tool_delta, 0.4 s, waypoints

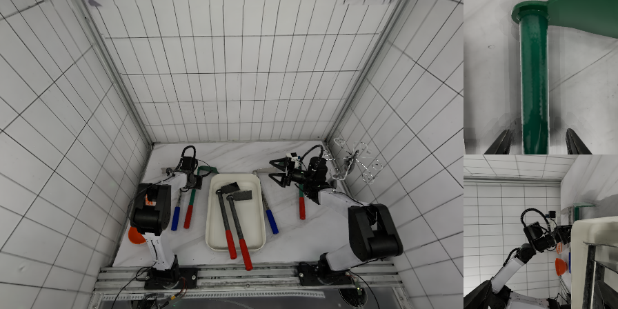R 171 679 481, -92 11 38, 11 99 -2, 91. L -205 874 527, 3 91 41, 100 0 -6, 49. Camera 896, -1 77 64, 100 1 0

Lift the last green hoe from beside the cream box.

R500500500500500500501 L494499503500499500501
